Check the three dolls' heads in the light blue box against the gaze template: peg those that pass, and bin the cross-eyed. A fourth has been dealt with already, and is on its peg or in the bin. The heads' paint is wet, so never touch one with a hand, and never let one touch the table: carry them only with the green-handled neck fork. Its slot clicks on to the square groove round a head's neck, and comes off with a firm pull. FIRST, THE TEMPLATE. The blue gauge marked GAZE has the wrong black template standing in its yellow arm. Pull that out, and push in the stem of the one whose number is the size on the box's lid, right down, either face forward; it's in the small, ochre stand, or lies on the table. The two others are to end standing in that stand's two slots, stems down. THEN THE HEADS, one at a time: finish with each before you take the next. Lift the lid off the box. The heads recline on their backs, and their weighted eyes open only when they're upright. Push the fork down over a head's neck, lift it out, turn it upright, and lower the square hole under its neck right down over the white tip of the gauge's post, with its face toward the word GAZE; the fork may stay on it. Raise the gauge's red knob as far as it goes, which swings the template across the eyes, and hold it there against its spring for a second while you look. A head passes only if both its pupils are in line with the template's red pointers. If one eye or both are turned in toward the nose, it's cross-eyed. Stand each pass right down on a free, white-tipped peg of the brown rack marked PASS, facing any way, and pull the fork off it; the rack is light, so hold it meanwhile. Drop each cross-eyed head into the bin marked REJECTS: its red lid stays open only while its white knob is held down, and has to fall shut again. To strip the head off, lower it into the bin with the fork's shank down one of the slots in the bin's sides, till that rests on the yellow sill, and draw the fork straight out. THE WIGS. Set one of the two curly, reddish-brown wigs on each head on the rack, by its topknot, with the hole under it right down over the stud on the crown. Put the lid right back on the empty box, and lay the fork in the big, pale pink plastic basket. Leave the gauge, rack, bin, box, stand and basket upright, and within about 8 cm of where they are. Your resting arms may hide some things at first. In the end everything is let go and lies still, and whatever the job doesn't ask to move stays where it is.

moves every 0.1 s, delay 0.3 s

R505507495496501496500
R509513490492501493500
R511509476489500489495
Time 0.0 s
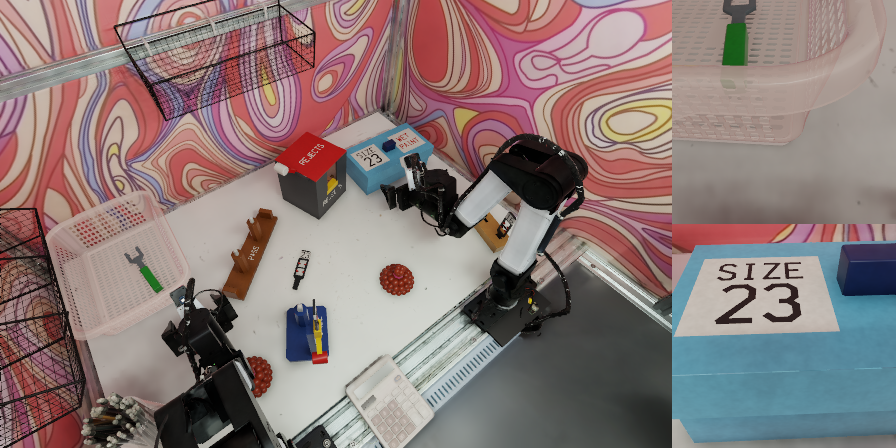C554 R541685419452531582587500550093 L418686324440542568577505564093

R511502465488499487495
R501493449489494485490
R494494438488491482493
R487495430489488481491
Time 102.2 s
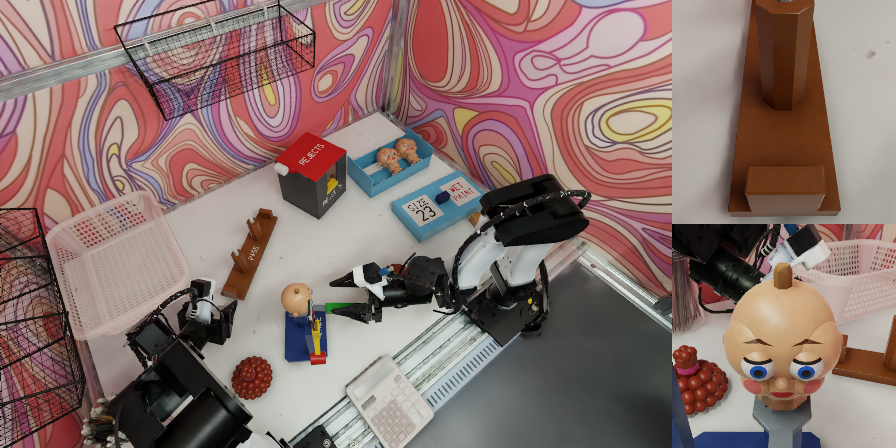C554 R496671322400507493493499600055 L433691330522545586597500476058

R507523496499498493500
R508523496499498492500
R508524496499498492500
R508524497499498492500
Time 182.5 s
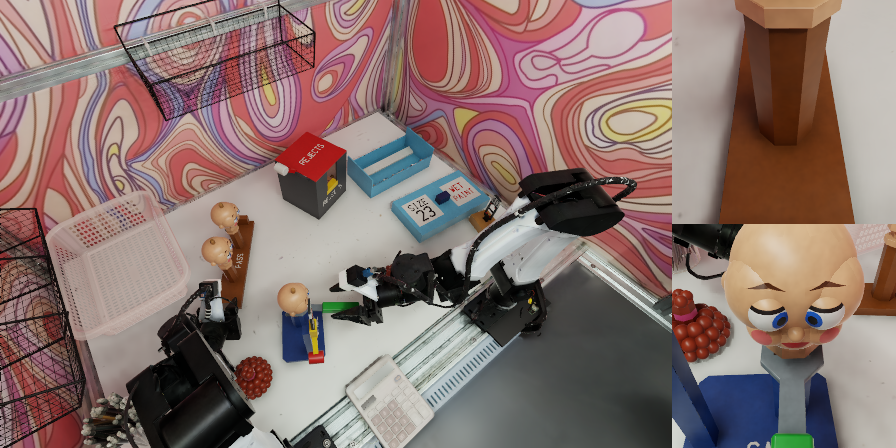C554 R496675321406533493493501600055 L434696333500545589600500500036

R503494502494505497500
R500474495480509505500
R497454487468514514500
R496451475454516520500
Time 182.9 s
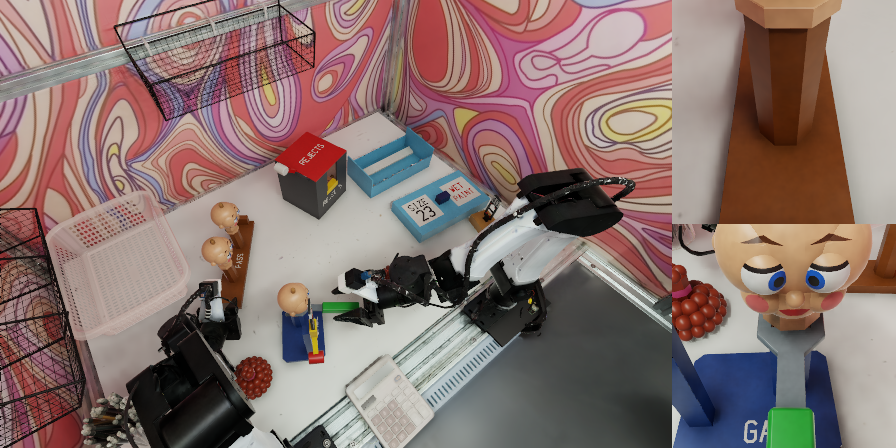C554 R498679321408539494494502600055 L434696333500545589600500500036

R497454469445517524500
R499469467443517521500
R501486468444516517500
R500496471450514512500
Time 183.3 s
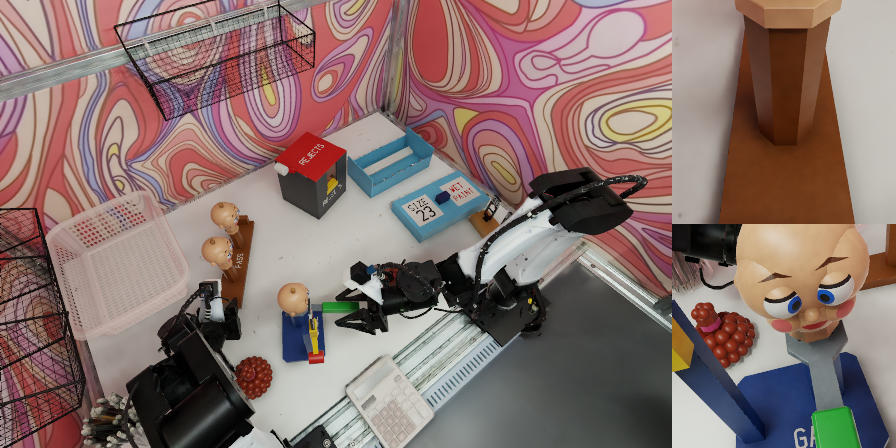C554 R499671312404528492503536593055 L434696333500545589600500500036

R497498473455512510500
R493494477465510509500
R488489479473507508500
R487484485484504507500
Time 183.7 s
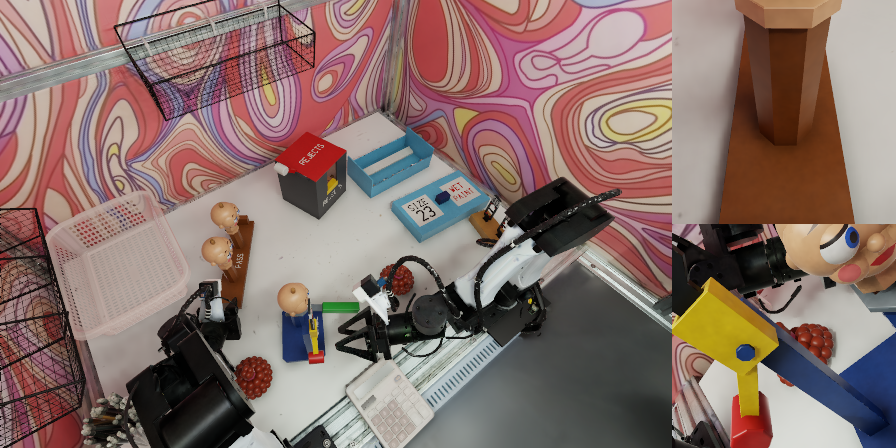C554 R500674301402520491509571570055 L434696333500545589600500500036

R489485490492502506500
R493488496497502505500
R496491497499502504500
R497490498499501504500
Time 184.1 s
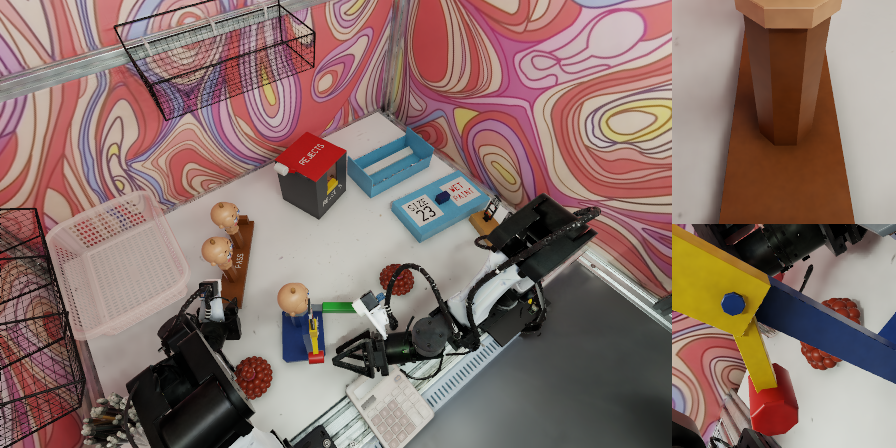C554 R498675294402517492510585552055 L434696333500545589600500500036

R497489499499501504500
R496489499499501504500
R496489499498501504500
R497490499499501504500
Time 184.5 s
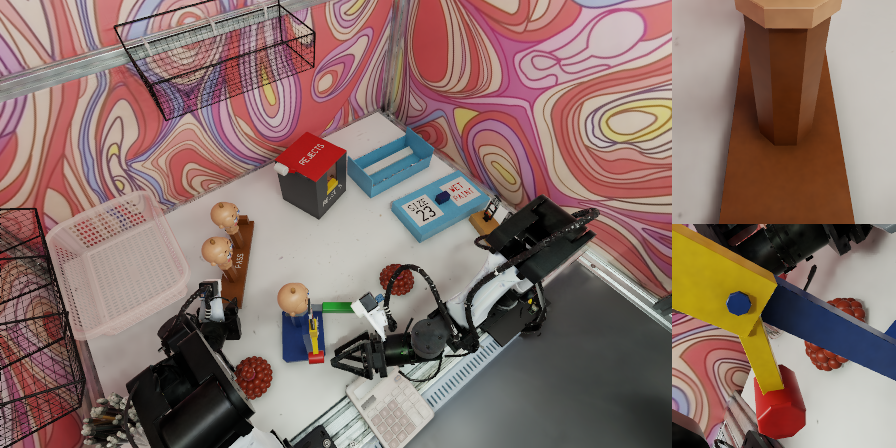C554 R497676293402517492510585552055 L434696333500545589600500500036

R498493499499501503500
R499497500
hold
hold
hold
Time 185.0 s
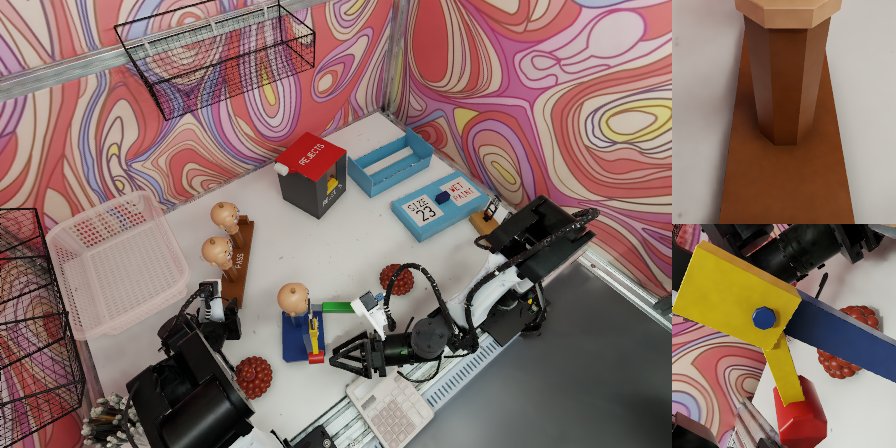C554 R496673293401513493508586550055 L434696333500545589600500500036

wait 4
R495501496501497500500
R490502493501494500500
R481505495500494499500
R475507498498495498500
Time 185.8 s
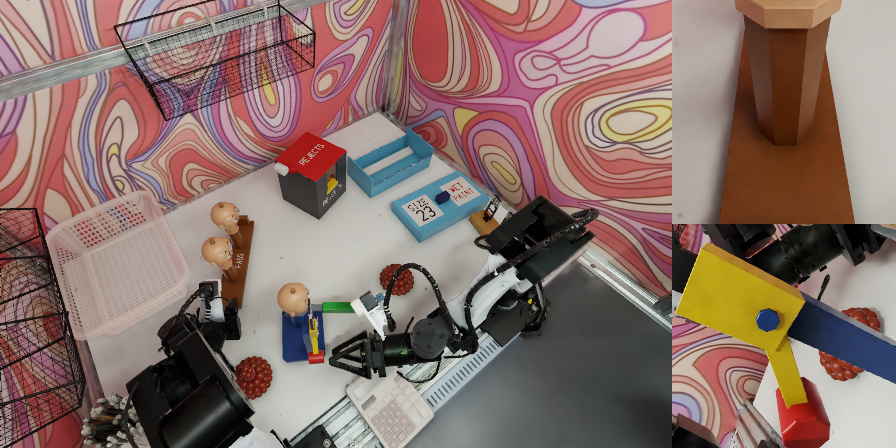C554 R496673293401513493508586550055 L434696333500545589600500500036

R478503500490499496500
R485500499482501494500
R495493496472503492500
R500487495464504491500
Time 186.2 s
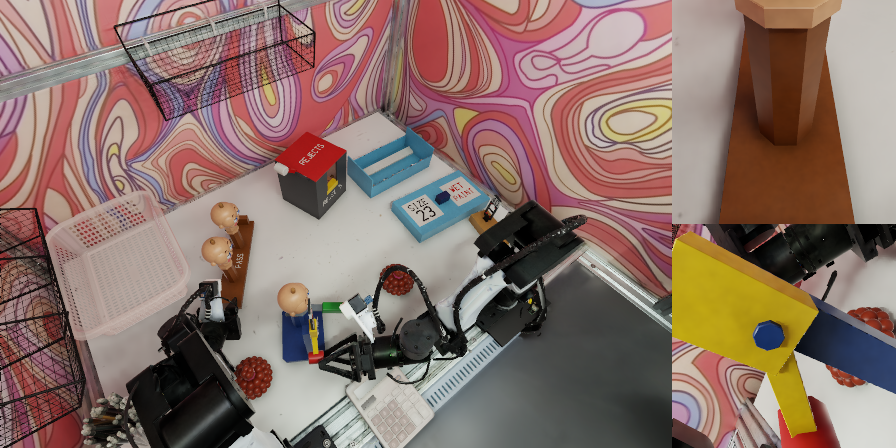C554 R489674292401512491506587549055 L434696333500545589600500500036

R503475496465504493500
R503466497469503495500
R502462499474501497500
R501459501478501499500
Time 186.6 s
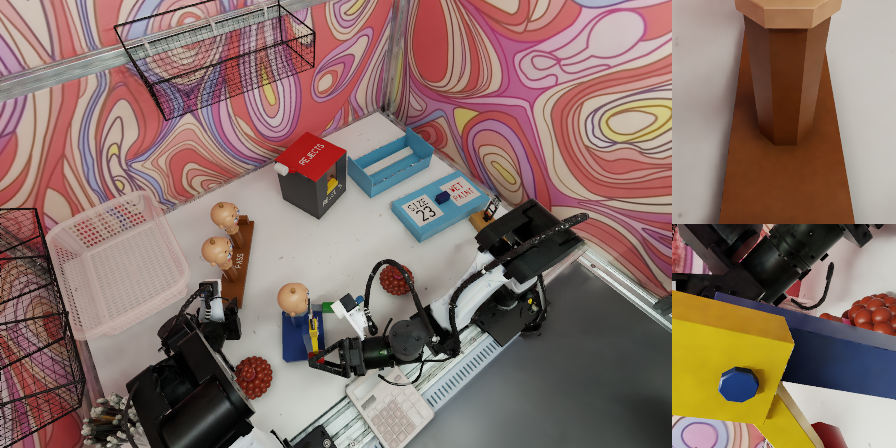C554 R487672291402516491513595529055 L434696333500545589600500500036

R500459505481500501500
R500461508483501502500
R499467510487501503500
R498470511490501503500
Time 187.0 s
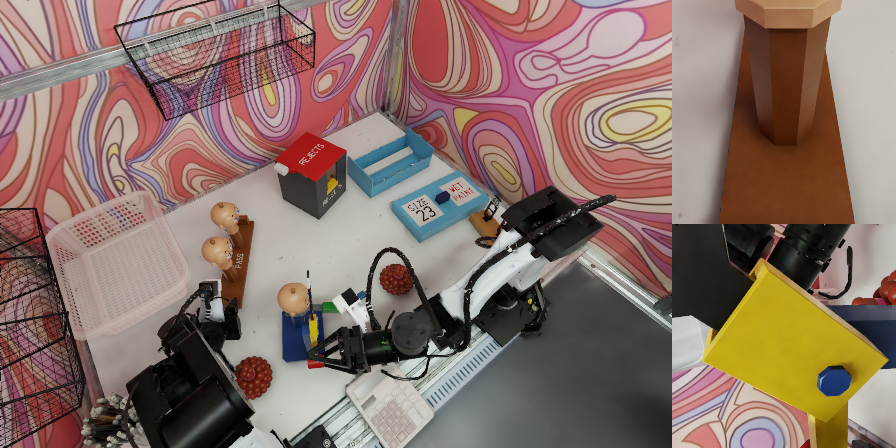C554 R488661290402517489516599504055 L434696333500545589600500500036

R498476509493501503500
R499479507495501504500
R500481505495500504500
R500482504496500503500
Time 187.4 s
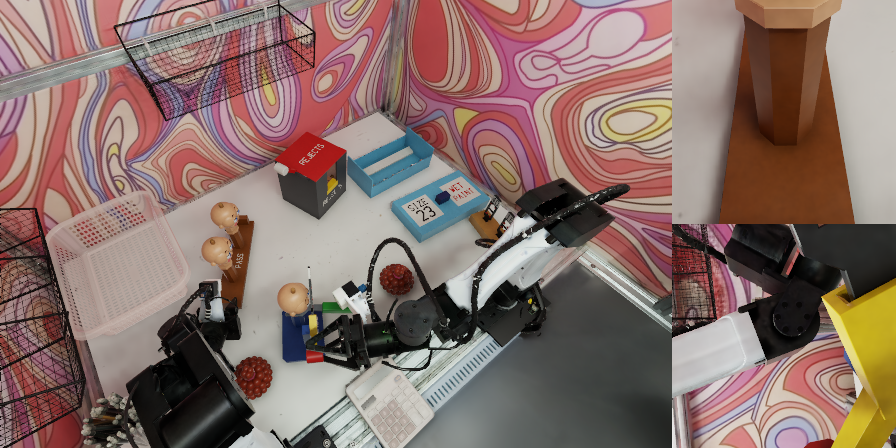C554 R487656292402515489516599497055 L434696333500545589600500500036

R500482504496500503500
R500482504496500504500
R500482505496500504500
R500484504496500503500
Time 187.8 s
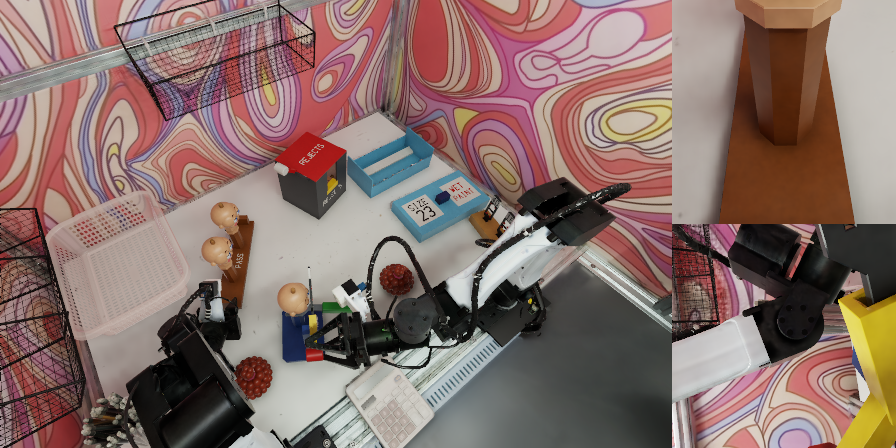C554 R487656292402515489516599496055 L434696333500545589600500500036

R500487502497500503500
R499491501
R499495500
R499497500
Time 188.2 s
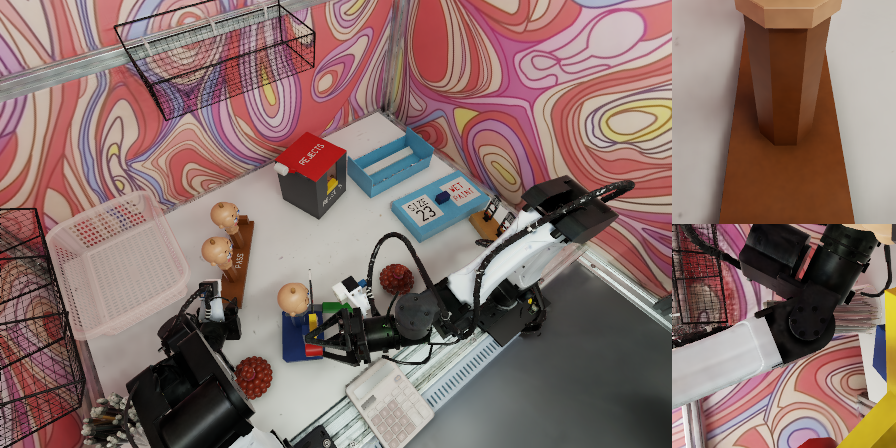C554 R488652293402513489514599494055 L434696333500545589600500500036

R499498500
R499498500
R499498500
R499498500
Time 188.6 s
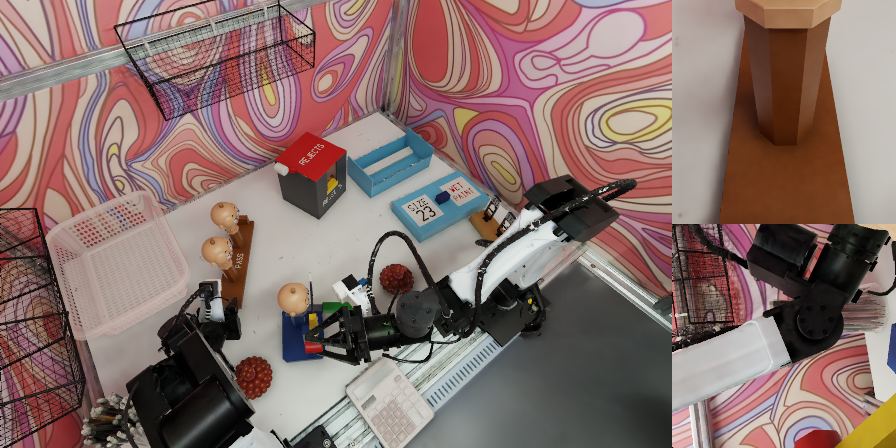C554 R488652293401513488513599493055 L434696333500545589600500500036

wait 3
L500500500500500500524
L500500500501500500524
L500499500501500500522
L505496503502503500500
L508494504503504501500
L508494504503504501500
R499497500500501502500 L506494504503504501500
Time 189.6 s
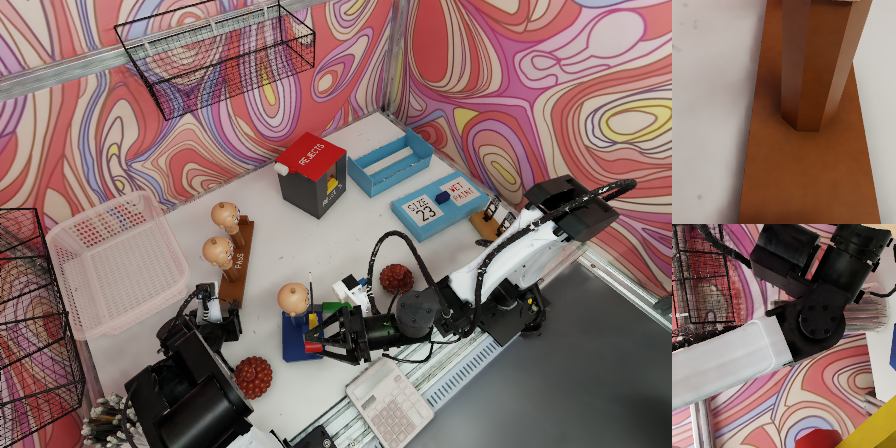C554 R487652293401512488513599493055 L431697332496548588600500505059

R499495500500501503500 L506494503503504501500
R499498497502501505500 L505495503503503501500
R500502494504501506500 L503496502502502501500
R501511492507501506500 L505498495500503500500
R504520492509501505500 L508501488498504498500
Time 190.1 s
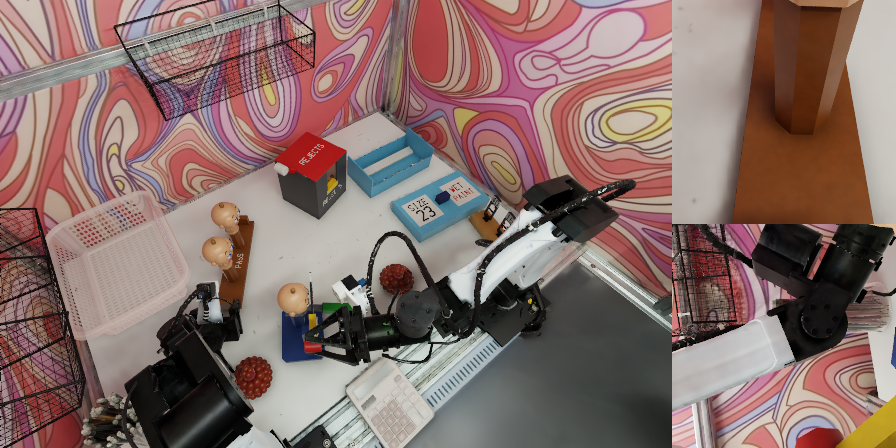C554 R487651293401511488512599492055 L432697332498546589600499503059

R509531496513501502500 L510500477496503496500
R513542499516500499500 L510498468494502494500
R520550504520500495500 L511492466492499493500
R525555508523500493500 L514489469490499491500
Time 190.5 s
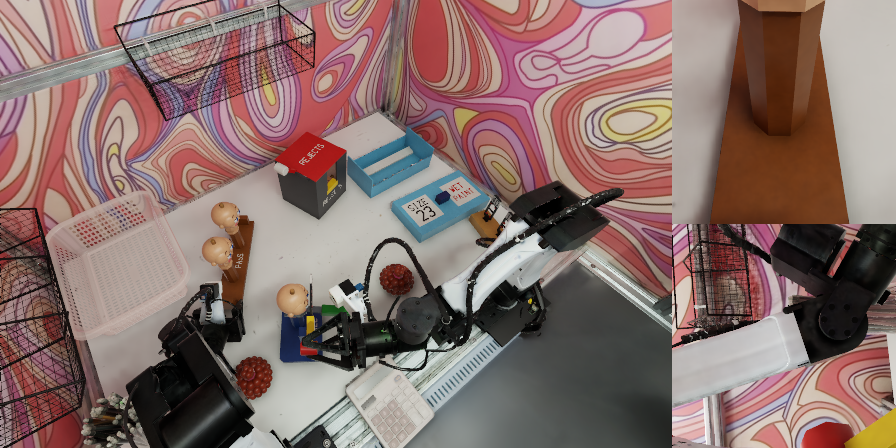C554 R486651291401503488503600495055 L435696331501546589600498500059

R532552511529499490500 L521479476489499490500
R537548511533496489500 L524472481488499490500
R537538516543493490500 L524457491489500492500
R537526523550491492500 L522445501490500495500
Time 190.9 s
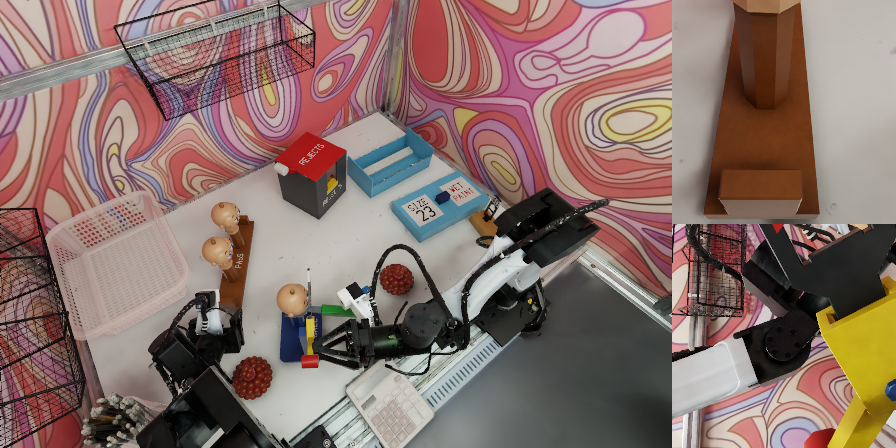C554 R491660293401501489500599510055 L438689322502549587600495500059

R528518526555489495500 L522438509492501497500
R520522530559490495500 L522438513492501498500
R512530527561491494500 L523440519492503498500
R509536523561491492500 L523440524493505499500
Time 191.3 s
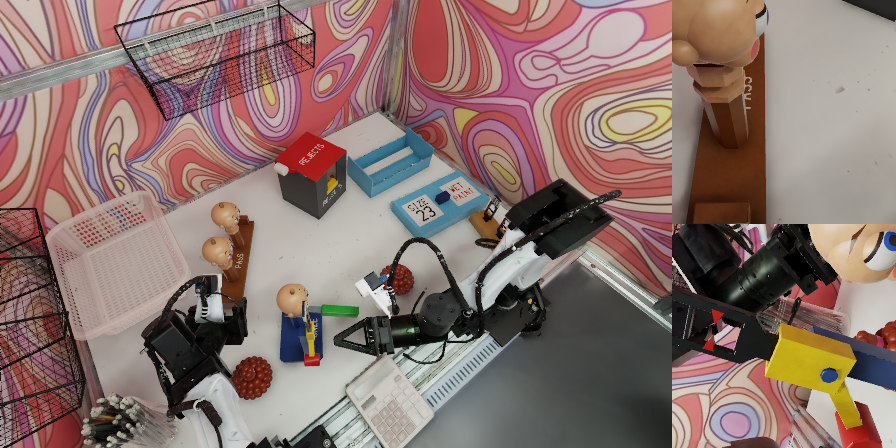C554 R499660299401503488498592540055 L444670324506549587600496496059

R504537519559492493500 L524444533494509500500
R501536517558492494500 L524451540494512500500
R498538515554494495500 L522464549493516500500
R494539514550495496500 L521472556494519501500
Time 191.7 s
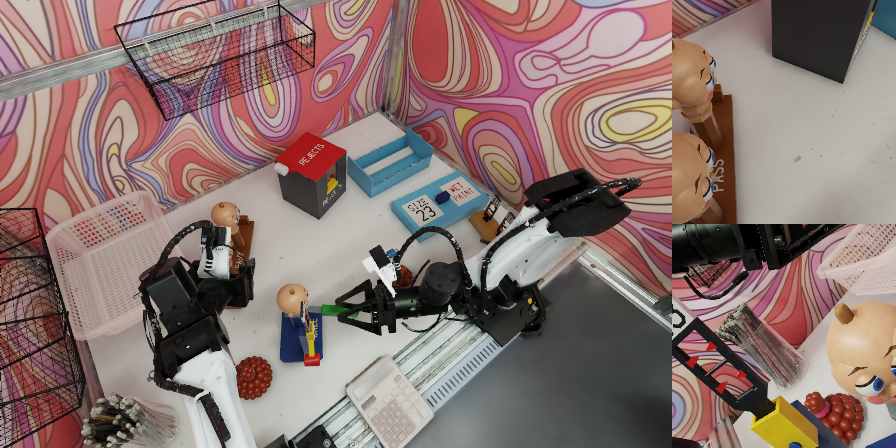C554 R499656312401500489491555583055 L454642336515547587598500483059

R493543510539496495500 L516489562495521502500
R494542508528497496500 L514502564496523502500
R498544502516497494500 L508519561496521502500
R501548498507497492500 L504528559496518501500
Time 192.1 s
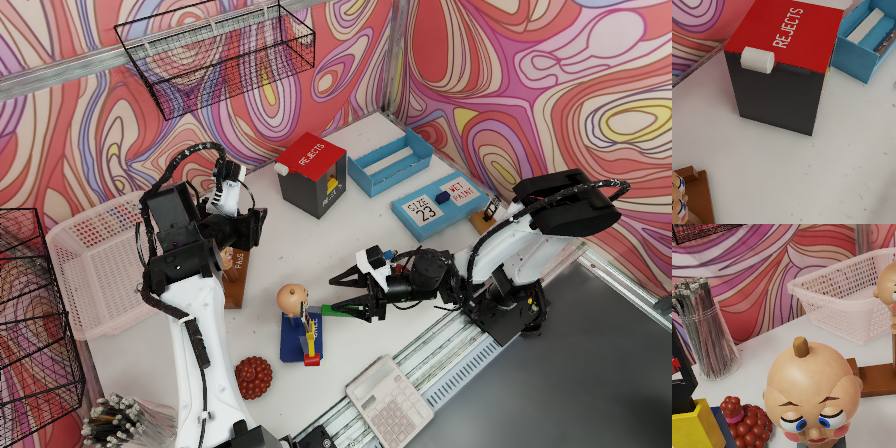C554 R496660320400502490491516598055 L460630355529548582594500466059

R504548496503497489500 L503532549496514501500
R507548495501498486500 L501532543497511501500
R508539496501498487500 L503526532498507501500
R509532496501498488500 L503522525498504500500
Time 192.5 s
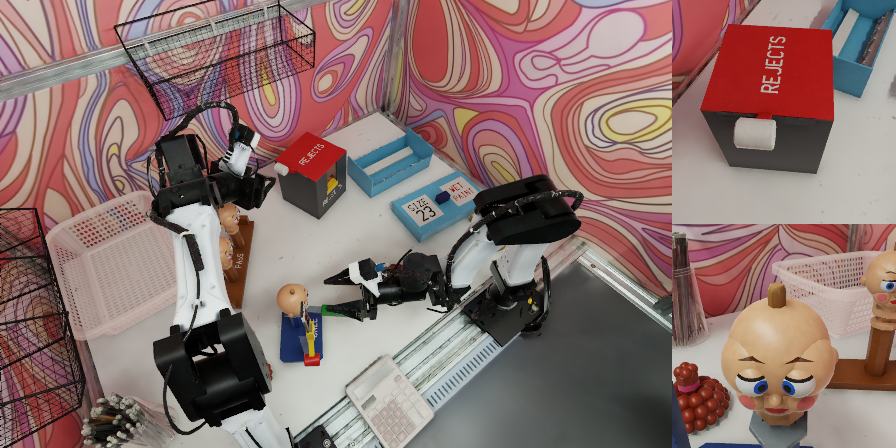C554 R493669322400504491491501600055 L461635378544551574586501448059

R509530496501498488500 L503515515498503500500
R509531496501498488500 L503509509
R509531496501498488500 L501505504
R509531496501498488500 L500504500
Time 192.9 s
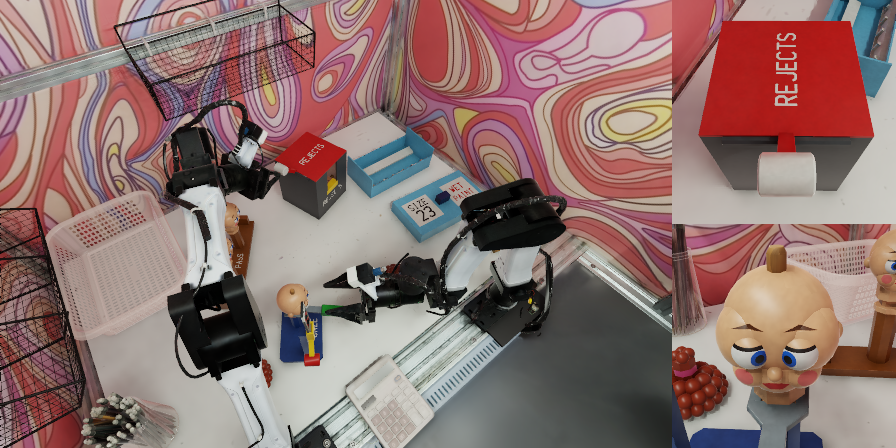C554 R493672322401505491491500600055 L461644390549552570582501442059

R509530496501498488500 L500504500
R507527497501498489500 L500506500
R505521498501499492500 L500506500
R502513498500499495500 L500506499
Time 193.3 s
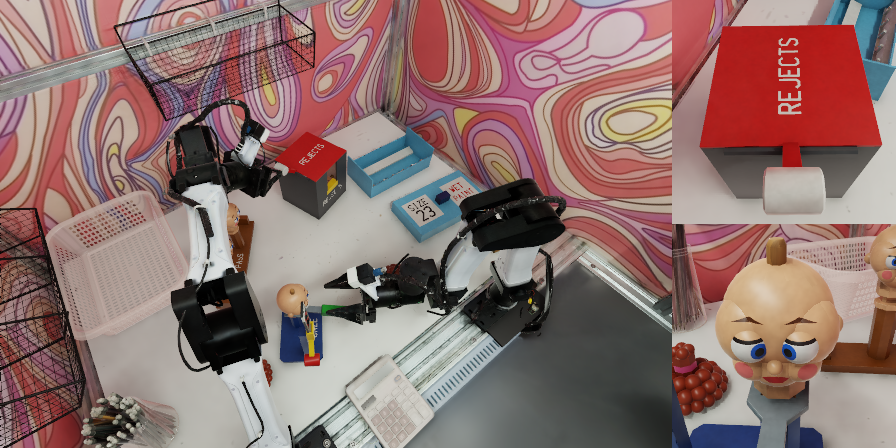C554 R494674322401507491491500600055 L462644391549551571581502442059

R501507499 L500505499
L500502499
R500498499
R500497499
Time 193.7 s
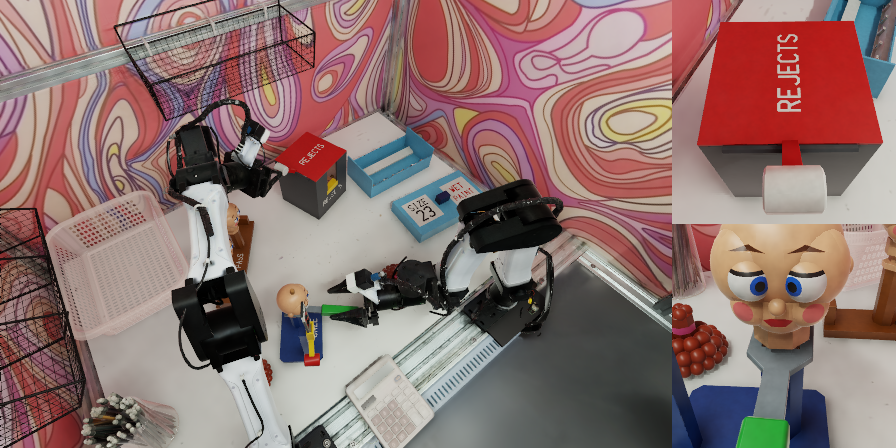C554 R495680322402515490490500599055 L462645391550552569581501441059

R500497499
R500497500
R500497500
R500497500
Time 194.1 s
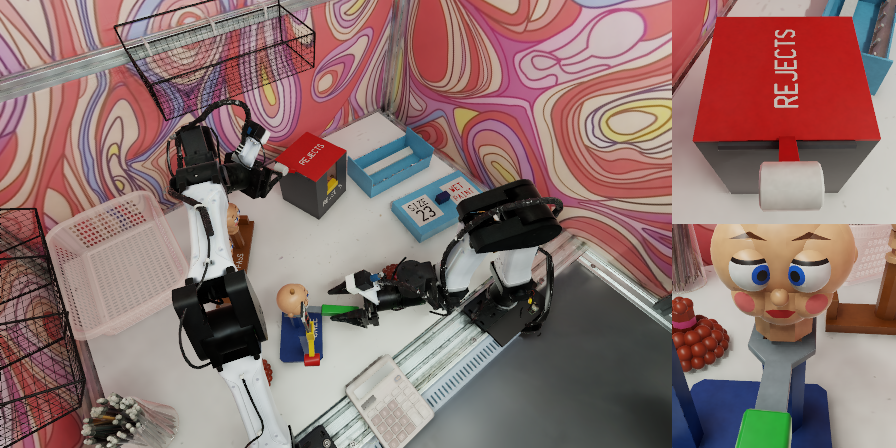C554 R495681322402516490489500599055 L462646391550553569581500441059

R500497500
R500497500
R500497500
R499497504499508501500 L501501505501499500500
R498496508498515501500 L503503510502498500500
R497496499498513502500 L507508516
R496495492499508502500 L512513520
R495495495499506502500 L513517520500498500500
R494496500500505501500 L511516519
R495498505500505501500 L505510515500497501500
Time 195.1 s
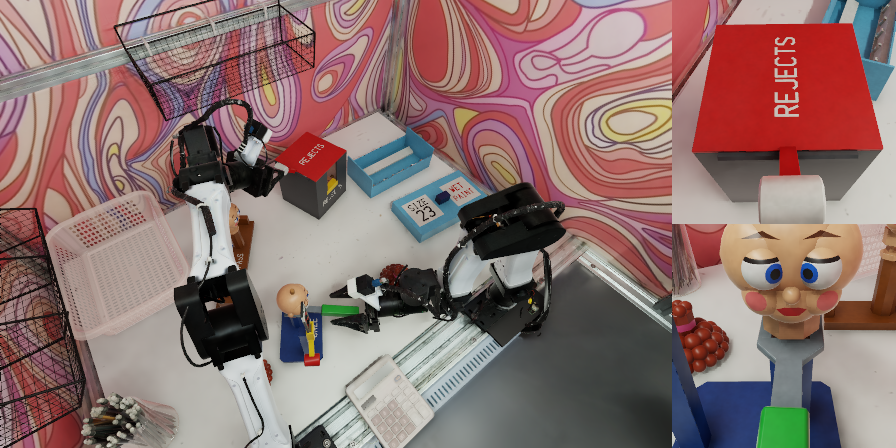C554 R496681319401516495495502600055 L463646393550552569580501441059

R495499505500504500500 L501504511501497501500
R495499504 L497499508501497502500
R495499503 L497498506501497502500
R496500503 L497499505501497502500
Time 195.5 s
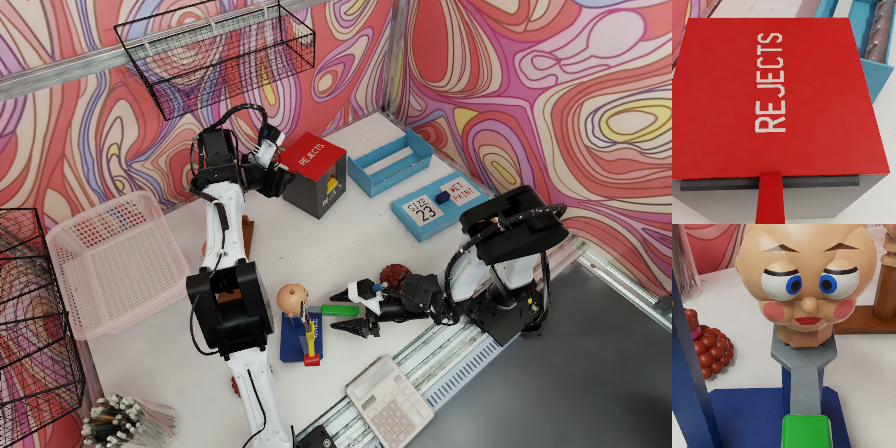C554 R496680318401515497497502600055 L469652397552552567580499439059

R498502502 L497502503
R500503502 L497503503
R500503501 L498503503
L498502503
